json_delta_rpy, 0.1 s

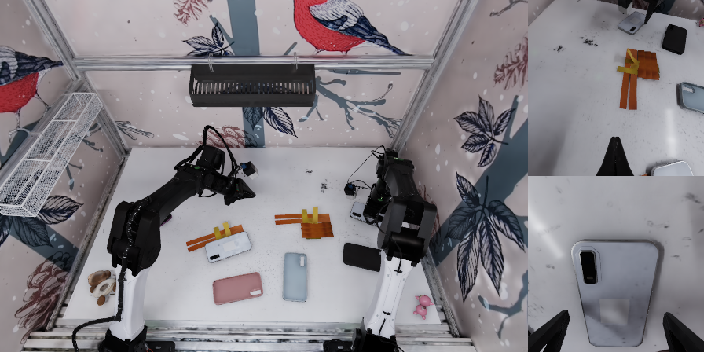R 434 -423 33, 1 -1 -100, 90 -44 1, 92. L 446 1 121, 7 -80 -60, -98 -16 10, 0. Camera -103 -53 912, 62 1 -78, 0 -100 -1

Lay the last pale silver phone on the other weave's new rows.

{"right": {"position": {"x": 0.2, "y": -0.1, "z": -2.7}, "rotation": {"roll": 0.1, "pitch": 0.3, "yaw": 0.0}, "grip": 1.00}, "left": {"rotation": {"roll": 0.1, "pitch": -0.1, "yaw": 0.1}}}
